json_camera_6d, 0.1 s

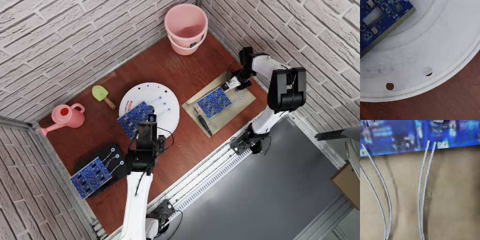R 311 -187 967, -7 28 96, -46 -86 22, 32. L -108 83 735, 0 -13 99, 100 3 0, 40. Camera 918, 0 -22 -98
{"right": {"position": [0.311, -0.187, 0.967], "rotation": [-0.885, 0.424, -0.192, -0.460, -0.861, 0.217], "gripper": 0.032}, "left": {"position": [-0.108, 0.083, 0.735], "rotation": [0.033, -0.991, -0.126, 0.999, 0.034, 0.001], "gripper": 0.040}}

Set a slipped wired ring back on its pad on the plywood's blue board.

{"right": {"position": [0.308, -0.191, 0.972], "rotation": [-0.884, 0.428, -0.187, -0.461, -0.864, 0.202], "gripper": 0.031}, "left": {"position": [-0.108, 0.083, 0.735], "rotation": [0.034, -0.991, -0.127, 0.999, 0.034, 0.001], "gripper": 0.039}}
